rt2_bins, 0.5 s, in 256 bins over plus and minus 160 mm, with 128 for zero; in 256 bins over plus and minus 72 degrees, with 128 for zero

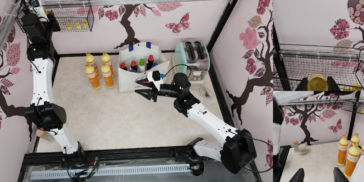R 250 -23 329, 20 98 -1, 98 -20 -2, 45. L 565 374 492, 99 11 0, 11 -99 0, 27. Camera -136 -8 962, 50 -1 -87, -4 -100 -2

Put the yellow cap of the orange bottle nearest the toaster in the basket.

0 128 128 128 128 128 128 125 153 131 125 128 126 128 255
